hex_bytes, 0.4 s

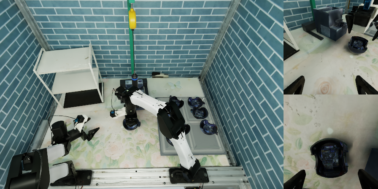R -65 809 452, -8 100 -2, -18 1 98, 91. L -281 794 408, 67 29 69, 72 -1 -70, 89. Camera 896, 1 78 62, 100 -1 0

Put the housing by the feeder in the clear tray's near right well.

7FB7FA83E8047F87AA00080080080080080080005C
